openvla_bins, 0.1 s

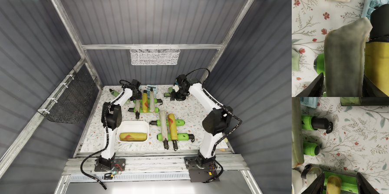R 238 22 788, -18 44 88, 98 3 18, 51. L -78 14 910, 16 29 94, 98 -14 -12, 54. Camera 795, -1 -63 -77

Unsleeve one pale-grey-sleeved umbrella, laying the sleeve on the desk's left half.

128 128 128 128 128 128 144 128 128 128 128 128 128 152
